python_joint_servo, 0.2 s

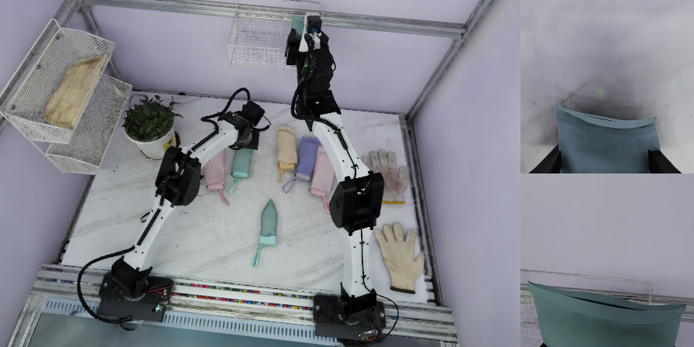R joints 21 128 126 14 12 -3, 632 -96 436, 97 14 20, 14 -99 0, 53. L joints -27 150 133 -50 -12 -25, 541 58 20, 42 0 -91, -1 -100 -1, 54. Camera -124 -39 991, 48 3 -87, 10 -99 3
right.servo_j([0.375, 2.226, 2.202, 0.240, 0.216, -0.054])
right.gripper.move(0.053)
left.servo_j([-0.478, 2.626, 2.325, -0.876, -0.201, -0.436])
left.gripper.move(0.054)

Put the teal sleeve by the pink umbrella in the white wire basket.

right.gripper.move(0.084)
left.servo_j([-0.484, 2.578, 2.307, -0.910, -0.203, -0.444])
left.gripper.move(0.045)
